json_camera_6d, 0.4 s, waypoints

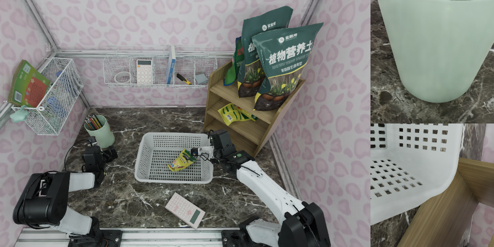R 132 102 835, -8 -10 99, -2 -99 -10, 50. L -421 134 942, -29 -35 89, 93 -31 19, 94. Camera 883, 0 -63 -77
{"right": {"position": [0.132, 0.102, 0.835], "rotation": [-0.997, 0.028, -0.076, -0.020, -0.994, -0.104], "gripper": 0.050}, "left": {"position": [-0.421, 0.134, 0.942], "rotation": [-0.210, -0.886, -0.413, 0.933, -0.308, 0.186], "gripper": 0.094}}

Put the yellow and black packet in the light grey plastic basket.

{"right": {"position": [0.252, 0.011, 0.837], "rotation": [-0.993, 0.095, -0.074, -0.037, -0.825, -0.565], "gripper": 0.050}, "left": {"position": [-0.421, 0.134, 0.942], "rotation": [-0.210, -0.886, -0.413, 0.933, -0.308, 0.186], "gripper": 0.094}}
